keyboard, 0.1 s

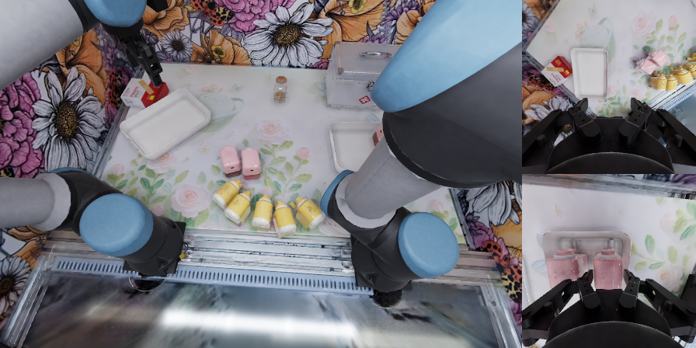R 421 618 409, 0 100 0, 1 0 -100, 61. L -264 385 469, -3 100 -1, 70 1 -71, 85. Camera 689, 0 88 47, 100 0 0

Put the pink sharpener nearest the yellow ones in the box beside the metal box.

R> r10 z5
